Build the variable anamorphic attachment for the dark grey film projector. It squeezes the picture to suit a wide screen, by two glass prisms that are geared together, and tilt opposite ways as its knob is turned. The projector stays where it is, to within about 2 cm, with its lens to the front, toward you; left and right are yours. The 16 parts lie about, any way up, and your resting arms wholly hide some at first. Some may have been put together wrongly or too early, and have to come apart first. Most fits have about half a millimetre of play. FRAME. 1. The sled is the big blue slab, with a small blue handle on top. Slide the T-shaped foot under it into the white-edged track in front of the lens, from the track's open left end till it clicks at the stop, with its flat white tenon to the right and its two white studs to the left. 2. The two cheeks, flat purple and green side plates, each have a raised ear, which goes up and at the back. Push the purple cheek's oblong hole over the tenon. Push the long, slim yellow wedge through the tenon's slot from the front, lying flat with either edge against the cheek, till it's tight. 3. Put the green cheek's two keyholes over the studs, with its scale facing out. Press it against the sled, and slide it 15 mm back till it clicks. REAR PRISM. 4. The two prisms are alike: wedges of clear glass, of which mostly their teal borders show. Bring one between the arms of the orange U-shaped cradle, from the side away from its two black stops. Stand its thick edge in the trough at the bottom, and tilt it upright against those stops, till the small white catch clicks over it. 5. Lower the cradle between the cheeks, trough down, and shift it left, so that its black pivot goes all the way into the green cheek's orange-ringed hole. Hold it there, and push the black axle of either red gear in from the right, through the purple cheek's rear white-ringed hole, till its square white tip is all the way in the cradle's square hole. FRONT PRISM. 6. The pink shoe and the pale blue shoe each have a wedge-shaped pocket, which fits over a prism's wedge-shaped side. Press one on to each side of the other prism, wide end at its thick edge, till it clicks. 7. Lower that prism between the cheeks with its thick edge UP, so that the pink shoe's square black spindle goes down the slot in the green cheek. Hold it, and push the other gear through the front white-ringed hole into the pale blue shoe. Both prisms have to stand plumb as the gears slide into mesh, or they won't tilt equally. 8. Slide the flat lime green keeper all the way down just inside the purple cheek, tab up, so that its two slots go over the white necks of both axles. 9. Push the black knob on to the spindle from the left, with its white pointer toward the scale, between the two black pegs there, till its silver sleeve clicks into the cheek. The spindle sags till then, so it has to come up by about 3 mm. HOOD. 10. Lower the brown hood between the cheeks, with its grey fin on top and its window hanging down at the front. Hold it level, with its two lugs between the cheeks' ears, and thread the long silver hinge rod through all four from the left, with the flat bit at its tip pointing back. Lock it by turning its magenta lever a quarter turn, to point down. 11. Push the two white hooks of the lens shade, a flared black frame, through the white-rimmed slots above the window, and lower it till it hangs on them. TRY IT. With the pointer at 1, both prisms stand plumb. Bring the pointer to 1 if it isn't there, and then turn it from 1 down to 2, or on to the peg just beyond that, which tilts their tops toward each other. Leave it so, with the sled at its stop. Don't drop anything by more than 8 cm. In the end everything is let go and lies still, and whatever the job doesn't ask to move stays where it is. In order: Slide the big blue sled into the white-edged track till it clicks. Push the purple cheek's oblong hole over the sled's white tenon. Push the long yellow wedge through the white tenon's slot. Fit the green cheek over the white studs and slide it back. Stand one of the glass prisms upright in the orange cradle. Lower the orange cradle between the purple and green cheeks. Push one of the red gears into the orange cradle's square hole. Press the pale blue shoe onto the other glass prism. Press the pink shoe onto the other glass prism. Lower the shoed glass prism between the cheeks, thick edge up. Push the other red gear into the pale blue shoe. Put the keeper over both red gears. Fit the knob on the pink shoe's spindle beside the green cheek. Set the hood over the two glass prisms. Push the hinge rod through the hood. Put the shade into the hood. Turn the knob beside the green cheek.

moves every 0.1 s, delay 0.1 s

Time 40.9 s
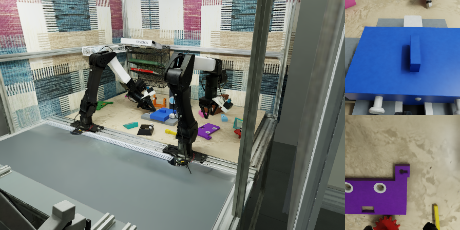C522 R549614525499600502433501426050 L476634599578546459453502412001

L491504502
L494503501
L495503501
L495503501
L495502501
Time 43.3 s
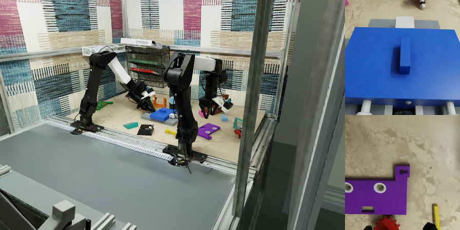C522 R549614525499600502433501426050 L476635596577546456451499413001

L513500501
L515499501503500500500
L515498501504500500500
L515498502504500500500
L515498502504499500500
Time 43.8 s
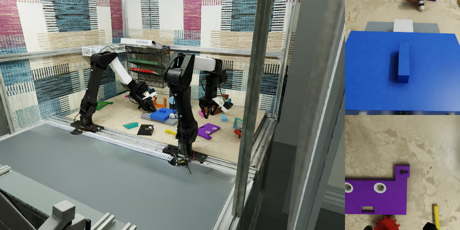C522 R549614525499600502433501426050 L478635595576546455450498413001

L515498501503499499500
L516498501504500499500
L516497500504500498500
L517497500504500498500
L517497499504500498500
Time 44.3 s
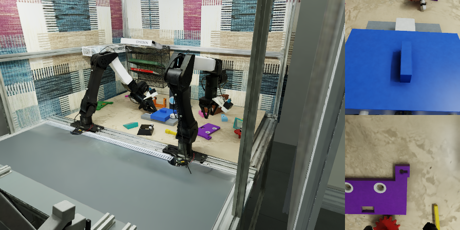C522 R549614525499600502433501426050 L479635594576546455451496413001

L517497499505501498500
L517496499505501498500
L517496499504500498500
L516496500504500498500
L514496501504500498500
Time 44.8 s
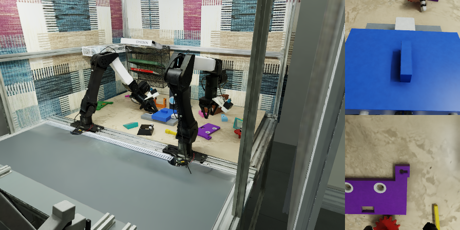C522 R549614525499600502433501426050 L481636594576547455451496413001

L508497505505500497500
L502497509505499497500
L497497512505499497500
L492498513504499497500
L489498513504499498500
L488498509
